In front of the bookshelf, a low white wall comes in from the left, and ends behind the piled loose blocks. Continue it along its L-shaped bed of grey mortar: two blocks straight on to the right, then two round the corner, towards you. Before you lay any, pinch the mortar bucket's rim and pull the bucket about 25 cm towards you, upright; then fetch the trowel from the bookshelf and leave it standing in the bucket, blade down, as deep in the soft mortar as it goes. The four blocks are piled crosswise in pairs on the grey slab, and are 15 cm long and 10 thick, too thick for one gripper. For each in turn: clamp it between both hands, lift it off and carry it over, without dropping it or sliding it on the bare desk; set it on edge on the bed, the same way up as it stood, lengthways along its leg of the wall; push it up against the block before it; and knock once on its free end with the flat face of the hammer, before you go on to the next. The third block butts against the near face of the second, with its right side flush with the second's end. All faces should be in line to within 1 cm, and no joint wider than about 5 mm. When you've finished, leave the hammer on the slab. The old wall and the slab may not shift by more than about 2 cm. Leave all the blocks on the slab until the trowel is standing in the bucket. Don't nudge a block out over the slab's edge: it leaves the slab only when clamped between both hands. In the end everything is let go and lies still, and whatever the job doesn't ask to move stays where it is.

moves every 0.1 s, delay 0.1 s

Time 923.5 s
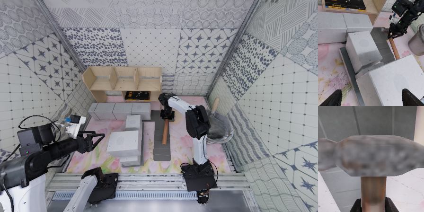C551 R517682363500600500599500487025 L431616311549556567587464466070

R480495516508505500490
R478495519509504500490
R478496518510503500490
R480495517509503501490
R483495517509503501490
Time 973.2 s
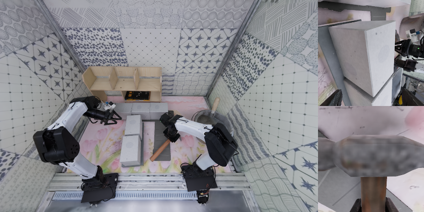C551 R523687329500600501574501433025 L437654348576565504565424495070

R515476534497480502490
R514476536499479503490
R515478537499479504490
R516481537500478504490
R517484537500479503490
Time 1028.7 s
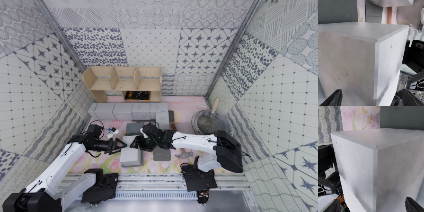C551 R467660302421561496561579507075 L451666307582556508556417505070

hold
R498496500500500501482 L501498500500501499485
R497494500500500502482 L501497500500501499485
R496492501500500503490 L501496500500501498492
R495489501500500504500 L502494501
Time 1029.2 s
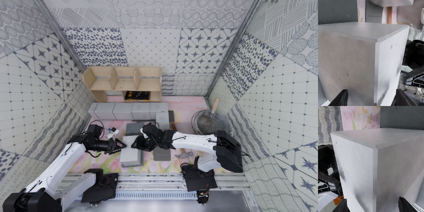C551 R467660302421561496561579507058 L451666307582557508556418504056

R494487501501500505500 L502493502
R492485502501500505500 L503491502501501497500
R493485502501500505500 L502491502501500497500
R493485502501500505500 L502491502501500497500
R493485502501500505500 L502491502501500497500
R493485502501500505500 L503491502501501497500
R493485502501500505500 L503491502501501497500
R493485502501500505500 L502492502
R493485502501500505500 L502494502
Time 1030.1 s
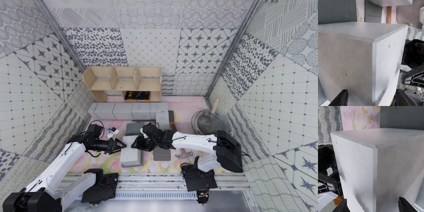C551 R467660302421561496561579507058 L451666307582556507556417504056

R493485502501500505500 L502494502
R493486502501500505500 L502495501
R493487502501500505500 L502495502
R493487502501500505500 L502495502
R493488502501500505500 L502495501
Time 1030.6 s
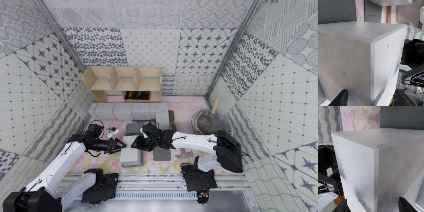C551 R467660302421562496561579506058 L451665307582556507556417504056

R493488501501500506500 L502498500498499497495
R493489501501500507500 L503500497496499496495
R489480501503499511491 L506499495494499493493
R484472501504498516491 L509497492493500490495
R481464501504497518490 L511489495495501487493
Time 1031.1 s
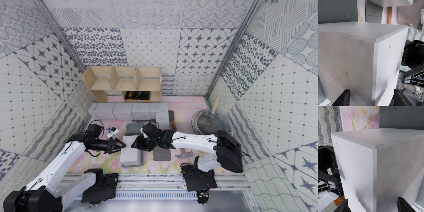C551 R467660302422562496562578505053 L451666307582557507556418506049

R478456500505496521494 L513481497498502484495
R477449501505496522494 L513477496499502484494
R476442501506496523500 L514472496501502484500
R477440501505496523495 L513468496502502485495
R478438501505496522500 L513464495502502485500
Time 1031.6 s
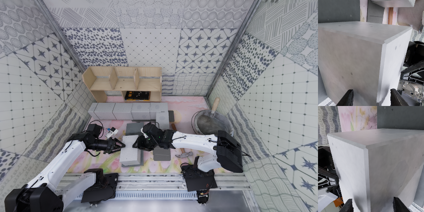C551 R467660303422563497563578505045 L450666308582557507556418508042

R478436501505496522500 L513462495503502485500
R479436501505496521500 L514462494503502485500
R480437500505496521495 L514463493502502485495
R480438500505496521495 L513465493502502485495
R479439500505496522495 L514467494501502485500
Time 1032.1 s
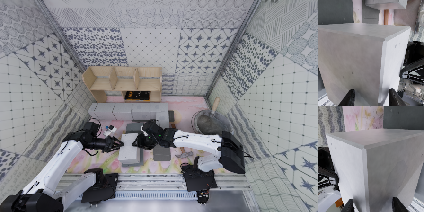C551 R467654304421562497562579505043 L450660308582557509556418505039

R479441500506496522506 L514470495501502485500
R479444500506496522500 L514473494501503485500
R479446500505496521500 L514475494501503485500
R479447500505496521500 L514476494501503485500
R479448500505496521500 L514477494501503485500
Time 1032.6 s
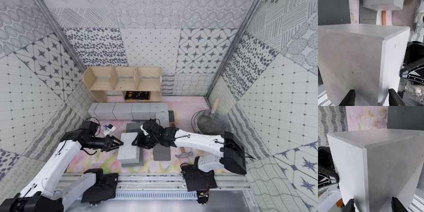C551 R467652304421561498561579505042 L449657309582557510556418504038

R479449500505496521500 L514478494501503485500
R479449500505496521500 L514478494500503485500
R479449500505496521500 L515478494500503485500
R479449500505496521500 L515478494500502485500
R484452495505493521500 L523480499501506484500
R488456490504491520500 L531483504502509483500
R497459493504492519500 L537485507502512486500
R501461495505493520500 L539486510502512488500
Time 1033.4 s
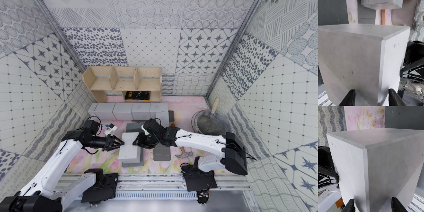C551 R469652304422563498563578504041 L452658309582556507556417503038

R506463497505494520500 L543484513503513489500
R509464500505494520500 L546481516503513489500
R513466500506493519500 L549480518504513489500
R514469500506492519500 L550480517504512489500
R516472497506489518500 L552479515504511489500
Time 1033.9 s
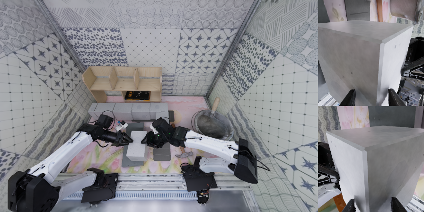C551 R481652306423564502564577498040 L464659313582556494556417497037

R516475495506487517500 L553479514505510489500
R517477493506486516506 L555478513506509488500
R518479492506485516500 L556477513506508488500
R518481490505485516500 L557476513507507487500
R518483490505484517500 L558475513508507487500
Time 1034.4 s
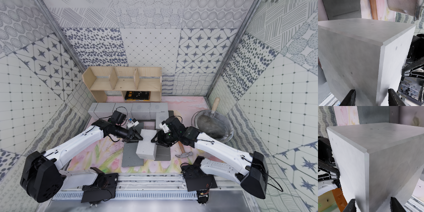C551 R496653308423564502564577497038 L479660316581556485556417495037

R516487488504484517500 L556479512509506486500
R515490486503484517500 L556482510510505486500
R513494483503484517500 L554486508510504486500
R512496481502484517500 L554489506511504486500
R510500481499484517500 L553489505511504485495
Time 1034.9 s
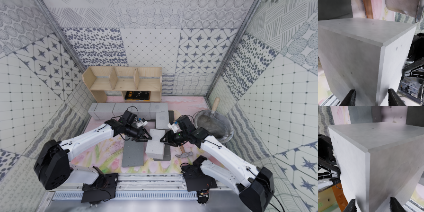C551 R509656310422563502562578497038 L492663318581556482556418495037

R509503482496485517500 L552488504512504485495
R504501485497486519500 L548488504512504484495
R499499488498488520500 L545487504512505484506
R493497489499488520500 L538485504512506483500
R489495490499489520500 L533483504511506483500
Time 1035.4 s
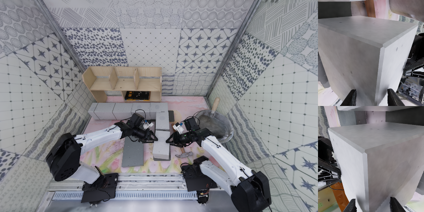C551 R517664311422563502563578495038 L500671319580558483558419496035

R485493488498489520507 L529481503511506483500
R484492487498489520500 L526480503511506483500
R484489485497490519500 L525478503511506483500
R484488485497490519500 L525477504511506483500
R484485486498490519500 L525472504511506482500
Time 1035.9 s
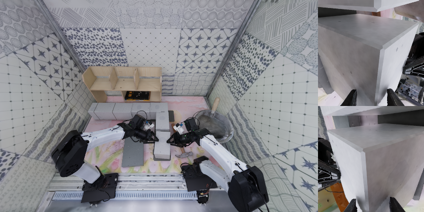C551 R518668313422563502563578496037 L501675320580558483558419497034

R484484487498490519500 L526469505511507482500
R484481490499490519500 L525469505510507482500
R483478494500490519500 L525470505509508483500
R483478496501490519507 L525470507510508483506
R483478498501490518500 L525470510510508484500
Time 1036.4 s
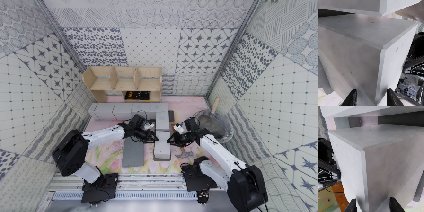C551 R519668313422562502562578495036 L501675320580557482557418498034

R483478500502490518500 L525470511511507484500
R482478501502490518500 L525471513512507485500
R483478501502491518500 L525471513513506485500
R483478501502491518500 L525471514513506485500
R483478501502492518500 L526471514513506484500
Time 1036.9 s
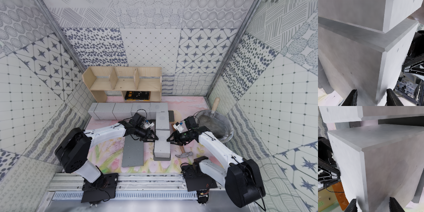C551 R519668315422562501562578495036 L501675322580556480557418500033

R483478500502492518500 L526471514514506485500
R483479498502492517500 L526472513514505486500
R483480497502492516500 L525474512514505486500
R484483495502492514514 L524478511514504488514
R485485494501492512500 L524480510513503490500
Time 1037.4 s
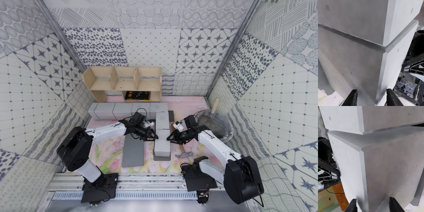C551 R518668317421561501561579496038 L501675323581555479557418500035

R486487493501493511495 L522483510513503491495
R488491492500493509489 L518491509511501494489
R488492490499493509493 L518492508511502494494
R487490489498493510500 L519491507511502494500
R488491489498493509500 L519492507511502494500
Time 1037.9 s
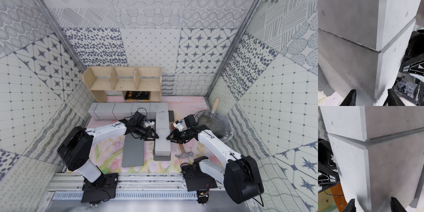C551 R519669318422563503563578497039 L502675324581556480557418500036

R488492489498493509500 L518493507511502495500
R488492489498493509500 L518493507511502495500
R488492489498493509500 L518493507511502495500
R488492489498493509500 L518493507511502495500
R488492489498493509500 L518493507511502495500
R488492489498493509500 L518493507511502495500
R488492489498493509500 L518493507511502495500
R488492489498493509500 L518493507511502495500
R488492489498493509500 L518493507511502495500
R494496486495495505520 L513496507509500498520
R499501483492497502520 L507498508507499501520
R505506480489499497512 L499504508504496505511
R513514477485502492500 L491511509502494510500
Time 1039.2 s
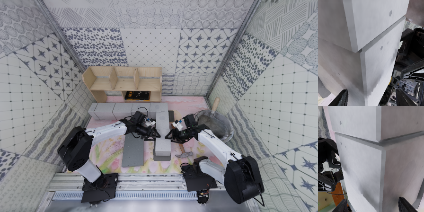C551 R518667318422562502562578499058 L503673324582554479555416498055

R519502480487502494500 L482499509501495508500
R526492483489502496500 L474488510501496507500
R529487482490500497500 L470480508501497505500
R527487477489498498500 L469475506502498503500
R517499468485496499500 L478484501502499503500
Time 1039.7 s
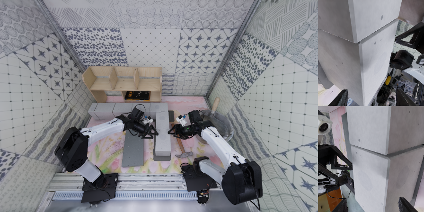C551 R523659324423562511563578503059 L499667326581555479556417499056

R510509463482496499500 L485497498501499504500
R505517462480496499500 L490506498500498505500
R504517465480497499500 L492509501501498506500
R504516468480498499500 L493508503502497505500
R504516469481499499500 L493508504502497505500
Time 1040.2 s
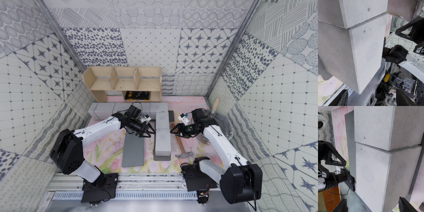C551 R525656323423563510563577507059 L496663325581553477555416499056

R507517470482499496500 L490508504504497506500
R511517471485499493500 L486507503506498507500
R519517473491498486511 L475508499510500511515
R528520475495496478511 L465510496513502514515
R533523475497496472506 L456512492515505517508
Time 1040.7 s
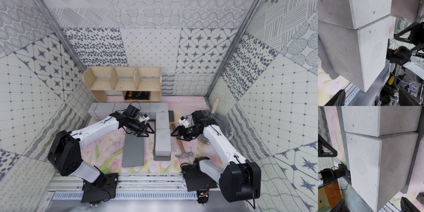C551 R528659319426567504567574503066 L491662327579559481559419494066

R535525476498495469500 L452515488515507518500
R533527480500496469500 L450514487516508518500
R531530484501497469500 L450511486517509518500
R528534486500497468500 L449506488518509517500
R526538489498497468500 L449503489519510517500
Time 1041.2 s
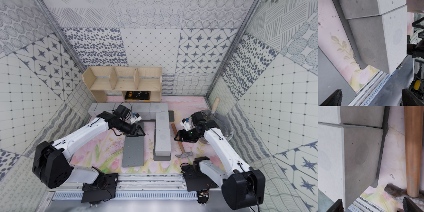C551 R536667316448585507585551513069 L475661326568572491568432473070

R524536495498498468500 L448502489519510517500
R523534500499499468500 L449503489518510517500
R522532503500499468500 L449503488518510516500
R522530505501499468500 L450503488518511516500
R519527499498498473500 L451503488517511516500
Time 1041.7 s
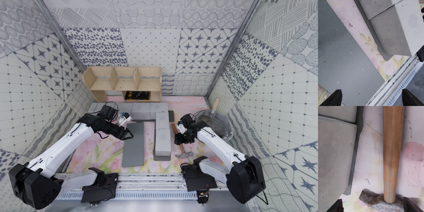C551 R538679316477597506595521524069 L457655325558581507573453450070

R516523492496498478500 L452502489517512516500
R516515489495500484500 L453502489517512515500
R516509488496502488500 L454502488517513515500
R516506489496503490500 L460500488518514512500
R516505488496503491500 L465497488519516509500
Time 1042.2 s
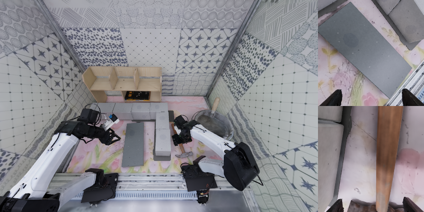C551 R539685318490599505596508529069 L439650323548584525572478434070

R515505487495502491500 L466496490520516509500
R515505486495502491500 L467495491520516509500
R513511488496502493500 L468494492521516510500
R510516492497501495500 L469493494521516510500
R504521498499501498500 L471493495520516509500
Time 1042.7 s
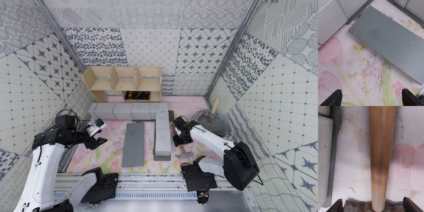C551 R541687316496600503596503527069 L422644321541580545566508425070

R499521505502501500500 L475493497518515508500
R497517508504501501500 L482493499515514506500
R497513506503501501500 L486494500512510505500
R498509504 L489495500508506503500
R500508501500500500500 L490497500505503501500
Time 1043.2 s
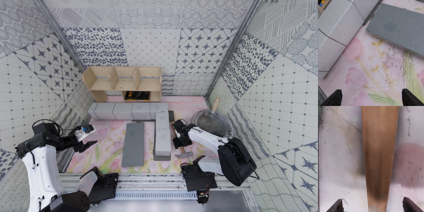C551 R542694315497600503596502526069 L411640320536573558557532424070

R501507499 L491497500504501500500
R501506499 L492498501503500499500
R501506498499500499500 L493499500
R501505498 L495499501501500498500
R501503499 L495499501500499497500
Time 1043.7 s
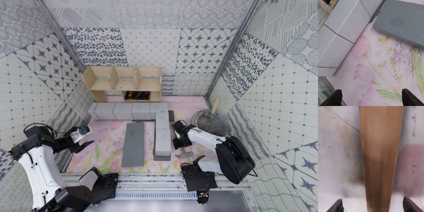C551 R542697315498600503597502526069 L407639320533571562555538426070

R501502499 L495500500500498496500
L496500500500498496500
L499500501500499496500
R501501499 L502500501499500496500
L502500501499500496500
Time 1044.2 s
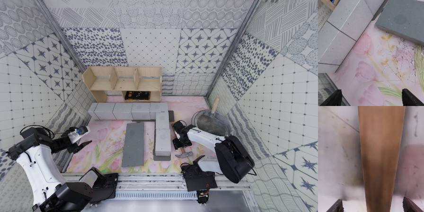C551 R542697315498600502597501526069 L404639320532571563557539427070

L502500501499500496500
L502500501499500496500
L502500501499499497500
L502500500
hold
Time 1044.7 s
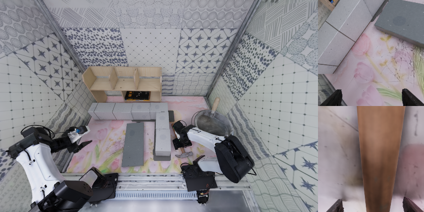C551 R543698315498600502597501526069 L404639320534571562558537427070

hold
R502499499500500501460
R504497499500501501460
R505497499500501501460
R504496498500501502469
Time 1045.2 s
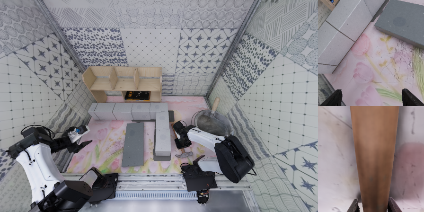C551 R544698315500600502597500526028 L404639320534571562559535427070

R505496495498500501475
R506495493497501500475
R505487494497500500475
R504479496
R503467500501501500490
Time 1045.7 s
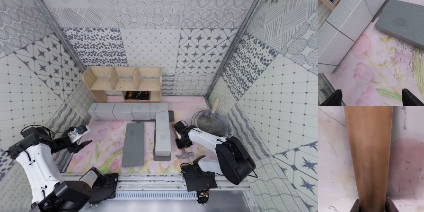C551 R545697314500600502597500524026 L404639320534571562559536428070

R501457506505502500490
R502450510511505501490
R505448509514508500490
R509446507517510499490
R510444507519511498490
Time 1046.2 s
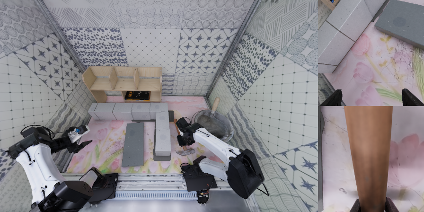C551 R546684317499599513598498519026 L404639320534571562559536428070

R510442509521512499490
R511441512522513499490
R512440513523514500490
R512439514524514500490
R513438514525514500490
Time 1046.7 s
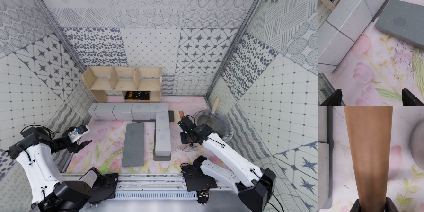C551 R548666319504594535600493507026 L404639320534571562559536428070

R514437515526515501490
R512438514525514501490
R511439513525513502490
R500451506519505503490
R492462500515499503490
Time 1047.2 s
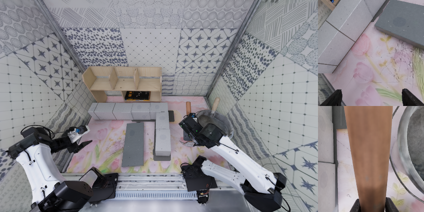C551 R550650322509584554600492495026 L404639320534571562559536428070

R485482492507493502490
R481496487501490501490
R478502484499488502490
R474505482498485502490
R468505481497483504490
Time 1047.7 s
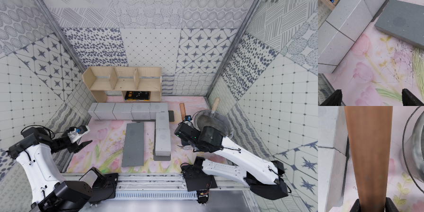C551 R542648315501583555599491512026 L404639320534571562559535428070

R464503481498483506490
R463503480498482506490
R462503478497481507490
R463504477496481506490
R463504476496480506490
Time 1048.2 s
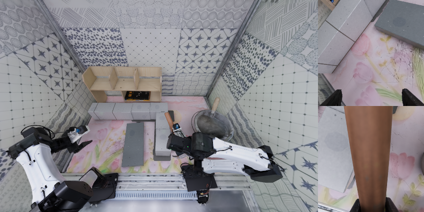C551 R531654305489588547592490539026 L404639320534571562559535428070

R461503474495478506490
R460504472495476506490
R458504471495475506490
R458504469494474506490
R457503469494473506490
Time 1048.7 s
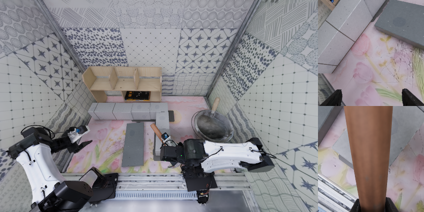C551 R520659293478591535577494564026 L404639320534571562559535428070

R456503469494472507490
R455506471493471506490
R455509473493471504490
R455513476493471502490
R456514478493471502490
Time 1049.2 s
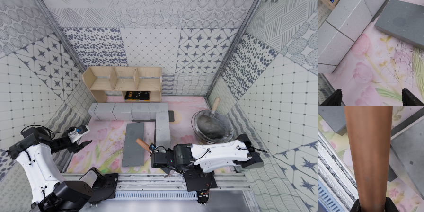C551 R509666283474595519553498585026 L404639320534571562559535428070

R465505484494478504490
R470503486495480504490
R473501489495483504490
R474503490496484503490
R476500492496487504490
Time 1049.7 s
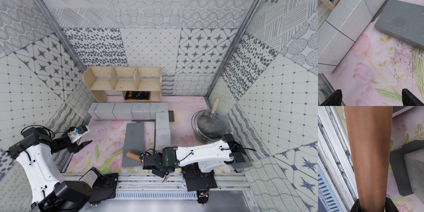C551 R503675278478597507530500595026 L404639320534571562559535428070

R478496494497490505490
R479494495497492505490
R481494496497494504490
R481494497497495503490
R481492497497495504490
